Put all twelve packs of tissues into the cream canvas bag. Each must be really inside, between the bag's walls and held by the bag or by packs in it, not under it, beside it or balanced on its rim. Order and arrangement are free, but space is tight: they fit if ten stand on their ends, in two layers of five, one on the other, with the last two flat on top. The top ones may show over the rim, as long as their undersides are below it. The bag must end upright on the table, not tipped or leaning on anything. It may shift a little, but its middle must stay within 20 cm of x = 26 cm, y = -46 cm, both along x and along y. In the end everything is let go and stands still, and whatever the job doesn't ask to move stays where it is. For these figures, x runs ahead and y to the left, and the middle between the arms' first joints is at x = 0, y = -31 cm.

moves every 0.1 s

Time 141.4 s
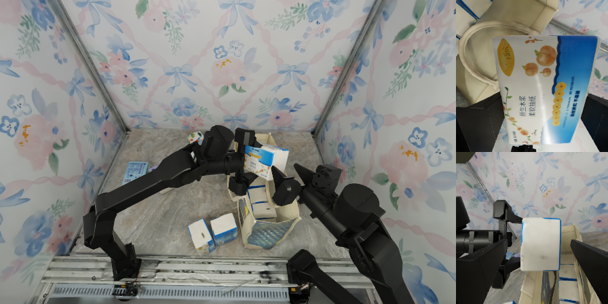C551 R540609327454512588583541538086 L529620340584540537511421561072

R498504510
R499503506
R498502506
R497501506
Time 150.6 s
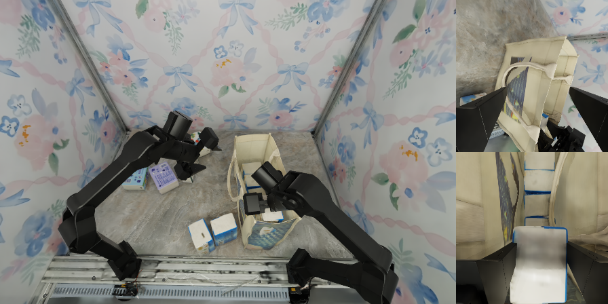C551 R536655322493593536599502513051 L489636353563569534562428532086

hold
hold
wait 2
L500502502501500502500
L497510511503500505500
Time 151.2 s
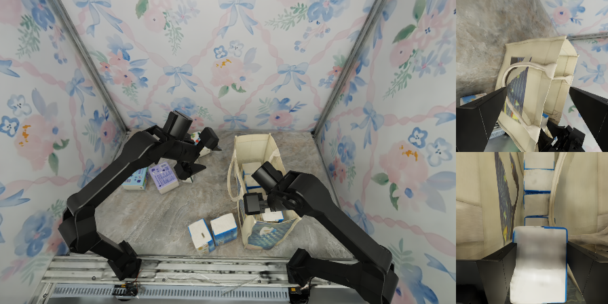C551 R536655322493593536599502513051 L489636354563570535563428531086

L494520523507501509500
L489531534509502514500
L484539541511502518500
L479545545512503521500
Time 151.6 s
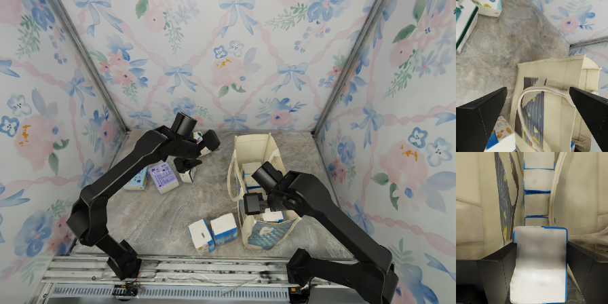C551 R536655321493593536599502513051 L484649367549576542577439520086

L472551547511504524500
L467553546510506526500
L463553542508507526500
L461552537506507526500
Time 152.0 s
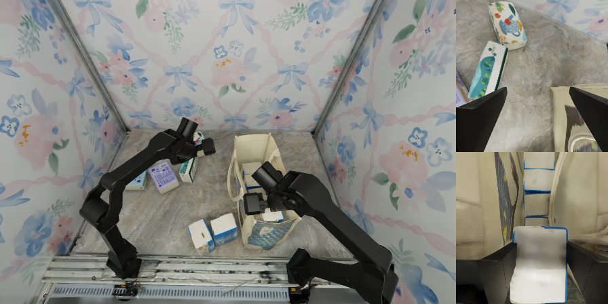C551 R536655321493593536599502513051 L471670384526583549594467505086

L460549531504507525500
L462543524503507523500
L468536518501506519500
L475527512500504514500
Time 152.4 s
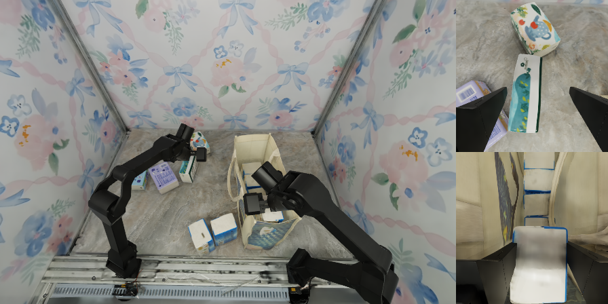C551 R536655321493593536599502513051 L457686393507586550600495494086

L485516507500503508500
L494506503500501503500
hold
hold
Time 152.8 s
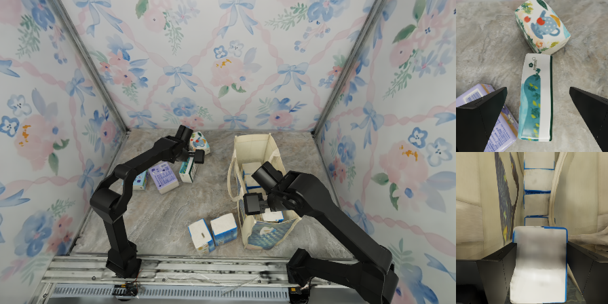C551 R536655321493593536599502514051 L454689394504587550600500492086

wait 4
L499506501500501501485
L499513501500501500485
L500517500500501500495
L500516500500501500506
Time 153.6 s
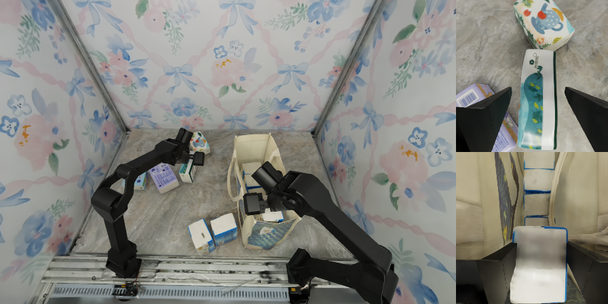C551 R536655321493593536599502514051 L454694394504587550600500492071

L501515500
L500515500500502500500
L500515500
L500514500
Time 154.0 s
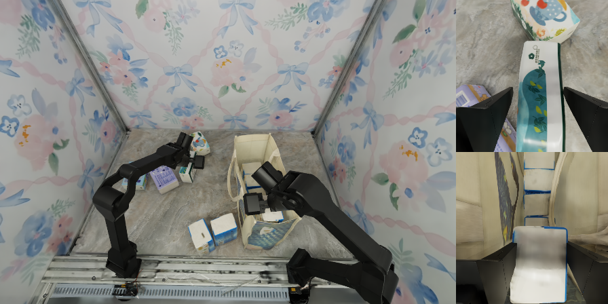C551 R536655321493593536599502514051 L454699395505587550599500490069

L500513500
L501512500
R500500500500500499520 L501507500500501500460
R500500499500500499520 L501503500500501500460
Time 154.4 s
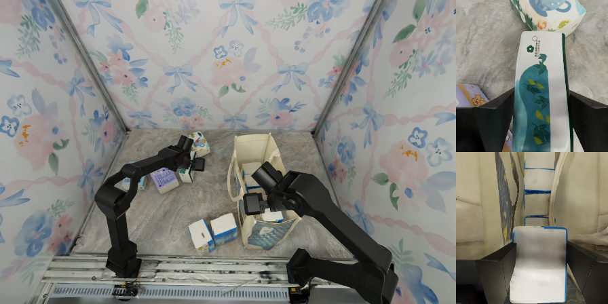C551 R536655321493593536599502514052 L454703395505587550599500489056

R500500500499500500518 L500501499499501500460
L500500499499500500462
L501499500500500500462
L501500500500500500462
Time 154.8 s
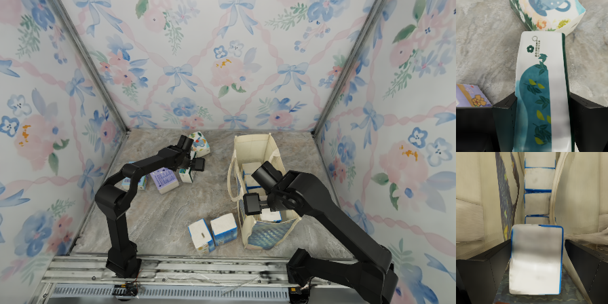C551 R536655321493593535599502514070 L454703394505587549599500489039

hold
hold
L500494500
L499488500
L500489500
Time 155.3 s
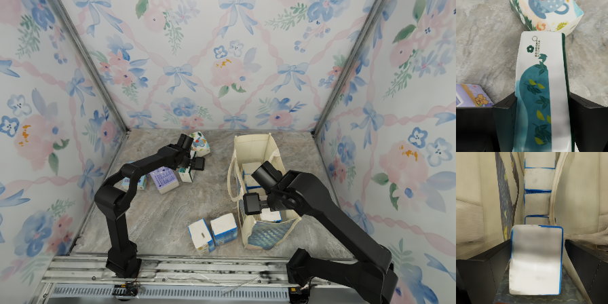C551 R536655321493593535599502514070 L454701394505587549599500489039

R499494503503496498500 L501482500
R499486507507492497500 L501476499
R499480511510487495500 L507464498500498493490
R499477513511485494500 L514459496498497487490
